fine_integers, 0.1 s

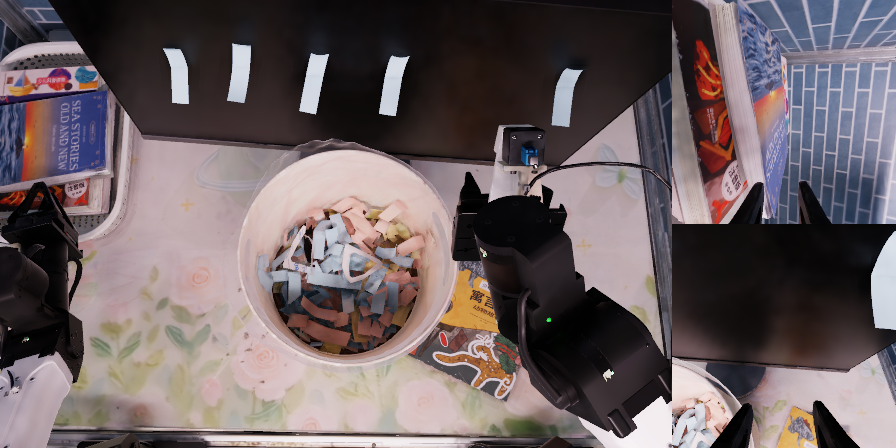R 349 -166 364, 83 -2 -56, 1 -100 5, 42. L 386 424 177, 92 27 -28, 28 3 96, 23. Camera 154 -1 938, 25 1 -97, 1 -100 0
34861,-16632,36439,27420,454,14586,4208,38593,42422,17725,12834,16326,12703,2336

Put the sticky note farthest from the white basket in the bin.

37007,-21907,40310,26328,-460,16444,4260,38600,42425,17746,12821,16311,12717,2412
